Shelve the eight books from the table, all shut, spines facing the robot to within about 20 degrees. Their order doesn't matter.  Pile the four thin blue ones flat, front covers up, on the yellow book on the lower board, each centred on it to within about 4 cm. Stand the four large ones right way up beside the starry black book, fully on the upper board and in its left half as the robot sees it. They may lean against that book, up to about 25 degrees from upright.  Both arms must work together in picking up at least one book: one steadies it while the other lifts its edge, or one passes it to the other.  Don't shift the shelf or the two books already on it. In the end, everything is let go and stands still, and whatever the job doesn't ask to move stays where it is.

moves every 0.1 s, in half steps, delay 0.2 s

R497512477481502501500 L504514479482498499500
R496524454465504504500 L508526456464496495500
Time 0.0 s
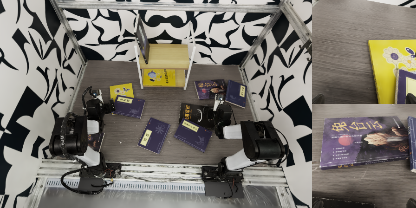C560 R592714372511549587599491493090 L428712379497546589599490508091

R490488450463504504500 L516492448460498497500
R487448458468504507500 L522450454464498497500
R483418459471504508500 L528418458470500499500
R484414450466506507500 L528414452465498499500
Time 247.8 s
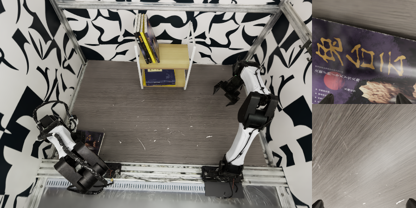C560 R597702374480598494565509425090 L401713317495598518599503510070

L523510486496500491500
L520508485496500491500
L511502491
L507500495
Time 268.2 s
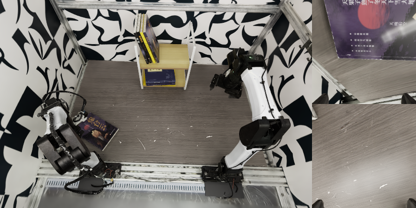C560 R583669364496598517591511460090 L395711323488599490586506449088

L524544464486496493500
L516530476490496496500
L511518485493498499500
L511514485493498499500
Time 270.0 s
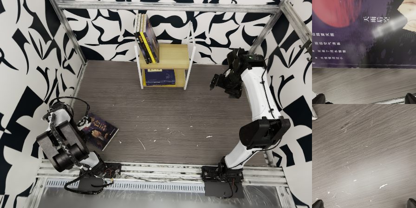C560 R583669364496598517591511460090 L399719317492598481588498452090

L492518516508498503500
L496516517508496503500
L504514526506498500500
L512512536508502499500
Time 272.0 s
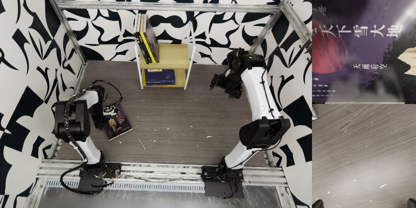C560 R583669364496598517591511460090 L421724349479597487547499412090

L552510537505520485500
L537510526505512485500
L525508514501508487500
L520508507497506488500
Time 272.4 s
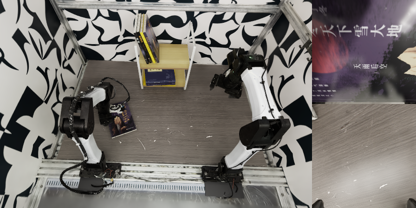C560 R583669364496598517591511460090 L427724354477597490536499407090

L510490498496502491500
L500472489494498491500
L491446493499494492500
L481422501508490493500
L479426511513490495500
L486442514511494495500
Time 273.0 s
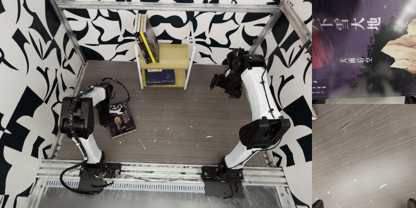C560 R583669364496598517591511460090 L427723352479597486537495407090

L497468508507498495500
L500480506
L499482509505500496500
L500482511506500498500
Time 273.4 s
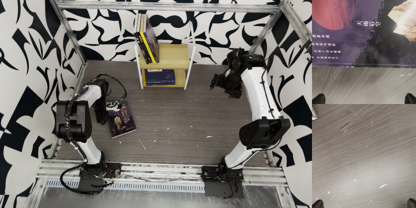C560 R583669364496598517591511460090 L425717353480597489540498408090

L498482512506500498500
L498484512506500498500
L499490507
L499496503
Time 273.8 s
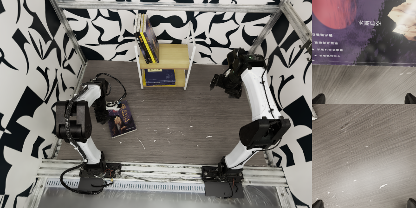C560 R583669364496598517591511460090 L425715354481598490540498409090

hold
hold
hold
R462510502499472507500 L506498500504502494500
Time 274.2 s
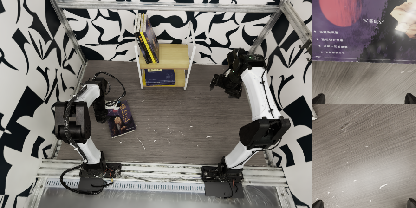C560 R583669364496598517591511460090 L425714354482598491540499408090

R427520506499446513500 L510496498506502489500
R379540506499418520500 L512492493510500483500
R351556505500402526500 L512494487511500478500
R334560505504394531500 L511498480510500477495
R330558507510392535500 L514500481510500477495
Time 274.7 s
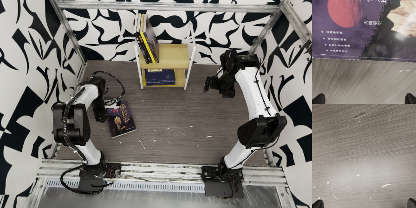C560 R570674363486598511598516488090 L426712354488599495540501408090

R328554507517392541500 L517502482512500476494
R327550504523392545500 L518502482511500474500
R325548504529394549500 L518504482513500473495
R324546503532394552500 L519504484513500473500
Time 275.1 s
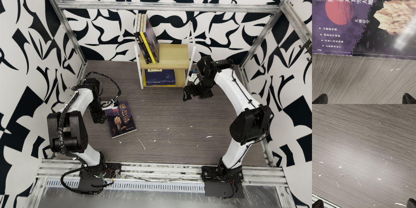C560 R547684363470595500590528533090 L427710351498600500542501409083

R321544502538396556500 L518506482512502471500
R321542502542398561500 L519508484512502471500
R322540499548400565500 L519510484512500471500
R322538499552402569500 L524510484512500471500
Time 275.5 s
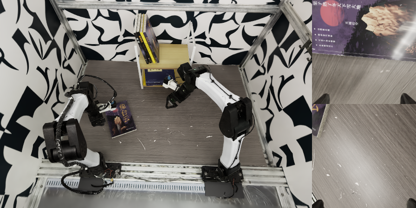C560 R522694362453588490555538575090 L428709347510599506543501410080

R322534497556406574500 L523508486512500471500
R322530497560408577500 L521506489515500472500
R340532498558422574500 L514512492515498474500
R357534500551432568500 L510520492515496479500
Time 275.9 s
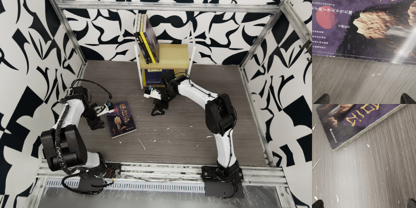C560 R494709359436574477498528596090 L429708343523597512546500411080

R396536499536454550500 L508532499513498484500
R422534499521470535500 L509540505511500489500
R452510500512484525500 L512550504505502491500
R467484505508490520500 L514558497499502492500
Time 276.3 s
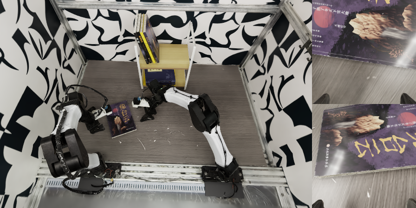C560 R478720358429565472471510595090 L429711341529594517548501413080

R476470505508492519500 L512550497497502493500
R480470504504492516500 L511536500498502494500
R482472503504494516500 L509520505
R484472502503494514500 L508516503
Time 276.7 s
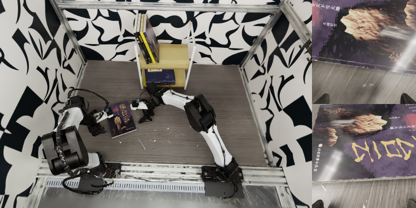C560 R476723358428563471468506594090 L430716340530594516548500412080

R488482498502494510500 L510516498500502494500
R493486499500496506500 L510516498500502494500
R495490498 L510516498
L506510500
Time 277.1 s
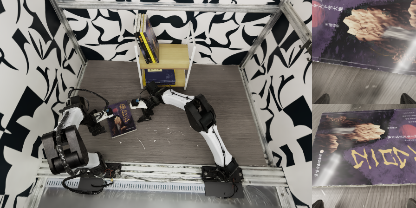C560 R474720359425560471465503594090 L430717340530594517548501412080

L503504501
hold
hold
hold
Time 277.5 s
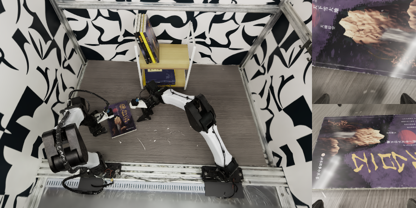C560 R473719358425559470465502594090 L431719340532593517548500412080

hold
R495518498 L497516499
R488532498502500499500 L494530502501498502500
R488540498 L493532505
R495542498 L492524507
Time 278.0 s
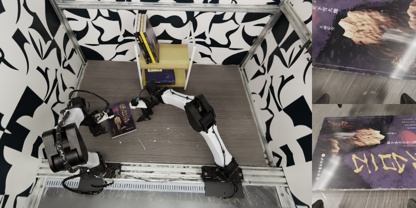C560 R473719358424558470464501593090 L431721340533593516547499412079

R501540502 L490516513505498502500
R505536502498506496500 L491514510
R500538496495506493500 L495516504
R495540489494504491500 L496518502500498500500
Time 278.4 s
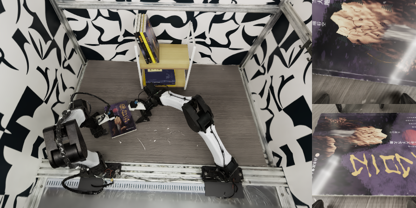C560 R471723358424558470463500593090 L431724340533593517547499412079

R490538485494504490500 L498518501
R486540482495504487500 L497518499
R485546480494504485500 L499516498499498503500
R486552476493504483500 L499516498498498501500
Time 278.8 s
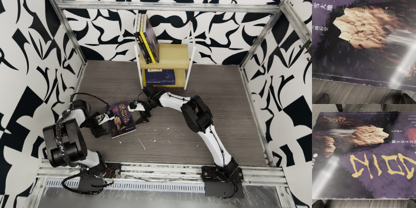C560 R470724357424557470463501593090 L431724341535592518548499412079

R491552478493504483500 L499516498
R497558476492504480500 L504514500499498498500
R499562472491504478500 L512514502500498496500
R502568469490504476500 L516512502500498494500
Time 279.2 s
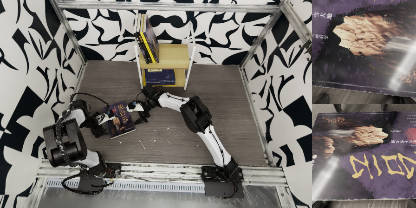C560 R468724357424557470463501593090 L431724341535592518548499412079

R503568466490504476500 L516512502500498494500
R505572464489504474500 L520512502501500491500
R508578460489504472500 L525510503501500491500
R509582459488504470500 L529510503502500488500
R509580459488504470500 L529510503502500488500
R509580459489504472500 L529510503502500488500
R509580459489504472500 L529510503502500488500
R509582458489504472500 L529510503502500488500
R509580458489504472500 L529510503502500488500
R509580459489504472500 L529510503500500489500
R509580459489504472500 L529510503502500488500
R509580459489504472500 L529510503502500488500
R509580458489504472500 L538486498497500486500
R509582459489504472500 L546462490492498481500
R509582459489504472500 L550442490489498479500
R509582459489504472500 L552422494487496473500
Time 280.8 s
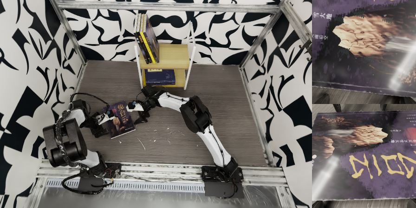C560 R468724357424558470463501593090 L432724341535592518548499412079

R509580459489504472500 L549424504477496464500
R509582459489504472500 L548436506467496455500
R509580459489504472500 L548452502458508446500
R509580459489504472500 L549460493456520440500
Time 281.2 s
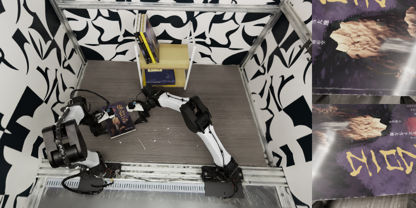C560 R468724357424558470463501593090 L433718339537592509547490412079

R509580459489504472500 L547456509461528440508
R509580459489504472500 L541452526466532443508
R509580459489504472500 L544452528465506447506
R510580457489502472500 L549454525467484451500
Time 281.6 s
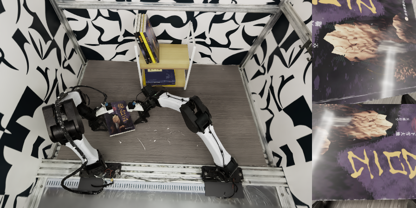C560 R468724357424558470464501593090 L433717343554582481532459415086

R510580457489502472500 L561452523467454457500
R510580457489502472500 L566450534464430460500
R509578459489502472500 L564452545464410465500
R510576461489502474500 L561456549466396469500
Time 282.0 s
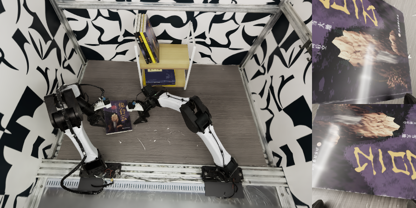C560 R468724357424558470464501593090 L433717347564573477538444426088

R511574463489502474500 L557454533464390469491
R509572464489502474500 L551444518462390470491
R510568466490504476500 L533444532456396466487
R511566468488504477500 L514452555451404464492
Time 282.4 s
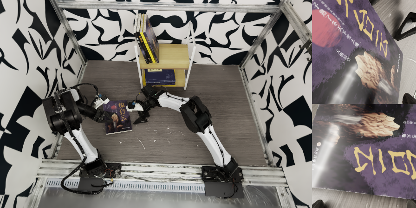C560 R468724357424558470464501593090 L438716349574567497560432458082

R512564471489504479500 L502454553456414462478
R513562473489504479500 L502452532464420460482
R514560475490504480500 L506454515479444465472
R514558477490504480500 L507456517494466470481
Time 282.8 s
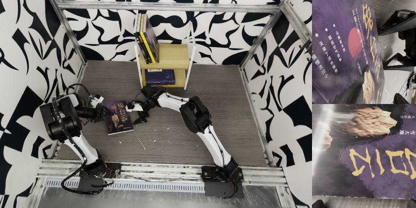C560 R467724357424558471464501593090 L440713353578560518561420503060

R516554481490504480500 L504472520501482476472
R516550481491502482500 L503488512502490480481
R516534487492502486500 L500498506500494485472
R516516491494502491500 L501502502499496487481
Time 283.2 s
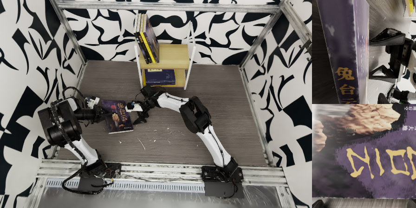C560 R467724356424558470464501593090 L440709354580553529550415517024

R519502494495500493500 L506492498500498489489
R523488497496500495500 L510488492497498488489
R530476501494500496500 L511468489498500486489
R538464502496500495500 L512448487501502480490
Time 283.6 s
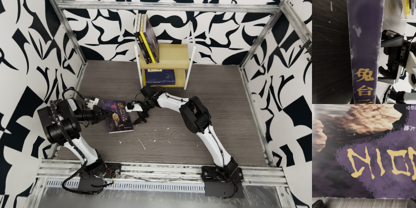C560 R467724356424558470464501593090 L440710354581549531546413518012

R540450508496502495500 L500436494504500477490
R542438518499504498500 L483424507509494475490
R531440518 L484434513509494479490
R521446513 L495450509505494481490
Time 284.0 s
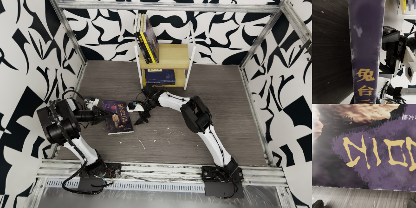C560 R470723356426559468463504593090 L440707352583547529544412517012

R511458506 L508462503502496484490
R508466503 L508468503500496485490
R508466503 L507470506501496487490
R507466506 L507470506499496487490
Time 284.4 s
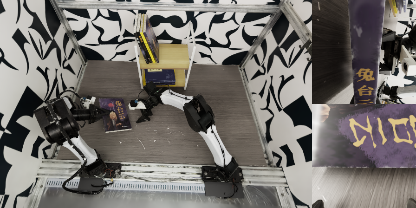C560 R472720357426559469464504593090 L437704353584543531541410515012

R507468506 L505474507500496489490
R507476506 L502480506501498491490
R503490503 L501488502
L500494500
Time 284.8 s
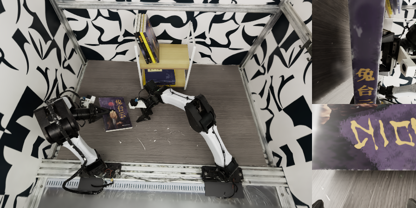C560 R473716357425559469464503593090 L438701354586540533537408515012

R501508497
R501508497
R501508497
R501508497
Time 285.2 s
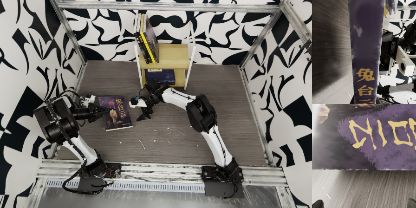C560 R473715358425558470464502593090 L439700354587537533534407515012

R501508497
R501508497
R500506500
hold
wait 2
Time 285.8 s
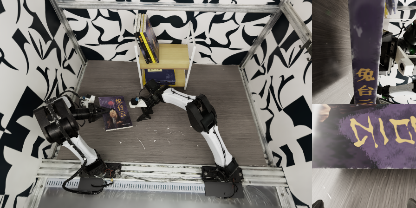C560 R473715358425559470464502593090 L438700354587537533534407515012

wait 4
R519492503502506499500 L508496503499500513490
R535480507504512498500 L514488507498498527490
R573460505505522496500 L538458508512504545490
R596428513510532498500 L561434506526508559490
R608410516513540499500 L576422506542510565490
R607410519513544501500 L576422512553508567490
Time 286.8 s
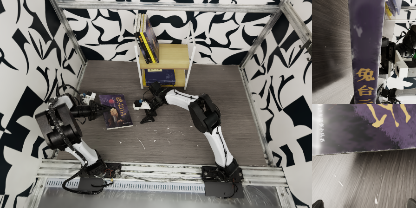C560 R481717355426560471468507595090 L441695355582547533546412510012

R602426517511546500500 L574426522562504568490
R600442513508548499500 L568426535572500566490
R600448511509552501500 L566418546581494562490
R598446512508554503500 L562406557589490559490
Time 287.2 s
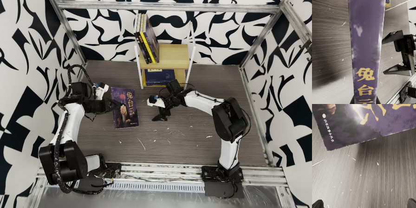C560 R500703354422561488488504599090 L458681352570561537570431481012

R597444515509556507500 L561390564595482552490
R596442517510556509500 L561374570600476544490
R596444517512558513500 L560354573604468533490
R595446515512558514500 L561332575609460523490
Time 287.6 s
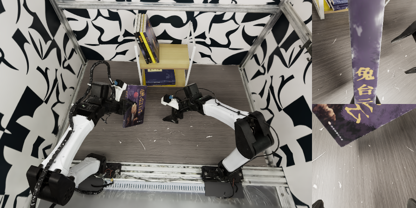C560 R517696352420560508512503599090 L474674350557566549581464454012

R597444516513558516500 L562308572608450510490
R597442516514558518500 L562290568608444499490
R600440518515560522500 L561282559604434486490
R601440515517562526500 L554278547600428474490
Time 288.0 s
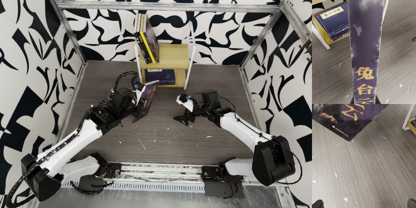C560 R535687350422553535541501591090 L492665352543555571584504446012

R609436512520564528500 L553276530590420457490
R613432512523566530500 L552276516582416443490
R618430508528564527500 L558304515568422433490
R621432505532564526500 L557340518553430429490
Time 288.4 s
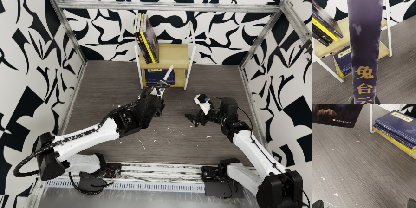C560 R549681349429542557564502577090 L508651354531531590589523462012

R585452507525546518500 L526370552536446436490
R546468512515526511500 L498388581525460445490
R517478515509512505500 L466400618521468450490
R510488515505508502500 L452408643520474453490
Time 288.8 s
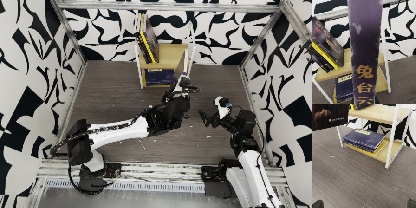C560 R565673347445526579582501557090 L526640359516509598597518483012

R508486514507508501500 L459432642518482458490
R508486514507508501500 L470450633515488464490
R507486512507508501500 L479456623516494465490
R508490510506506500500 L479456619517496467490
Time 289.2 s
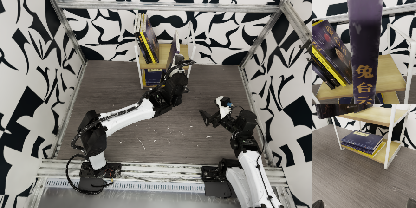C560 R566672348446525580583502555090 L521637384504507600599512495012

R504494505 L477448619521494466490
L474438623524492464490
L463444610524490464490
L454456594524490464490
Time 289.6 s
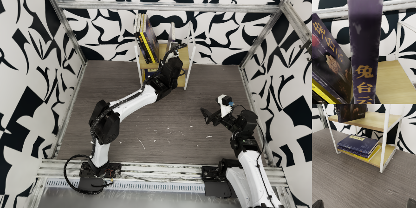C560 R567670349448522583585500553090 L519642406504509600600508495012

L450468562521490468490
L452480541521490472490
L457488522518490475490
L459494510518490480490
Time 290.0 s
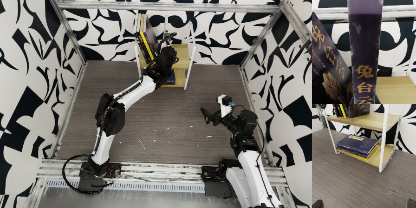C560 R567670349449522583585500552090 L514643421504506600600501496012

L458494502514488481490
L454494499511488485490
L449492497507488486490
L442492496506486489490
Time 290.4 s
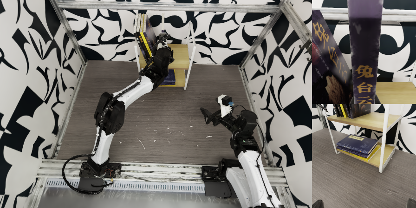C560 R567670349449522583585500552090 L512644423505502600600495495012

L446498496504484490490
L453506495503484490490
L457504496503482492490
L458504498502482495490
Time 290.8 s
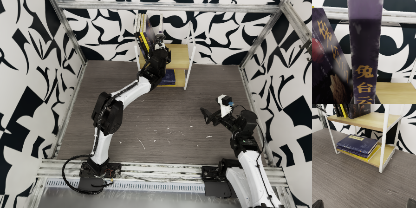C560 R567670349449522583585500552090 L510644423507500600599492493012

L460504497500482496490
L460504497500482496490
L460504497500482496490
L458506498500480496490
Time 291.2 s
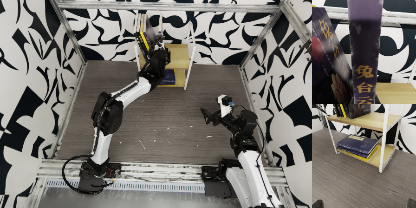C560 R567670349449522583585500553090 L510644423507500600599491493012

L467502498499482498514
L478500498500482500513
L484496498500484500519
L501474493509490494509
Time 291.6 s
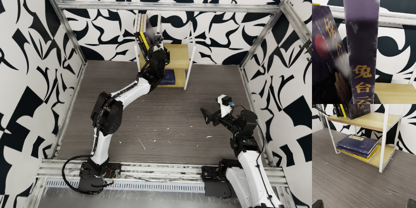C560 R567670349449522583585500553090 L508646423505501600599490495018

L502468478510490494507
L495466467512488493500
L493464434512488493500
L487450404514488492500
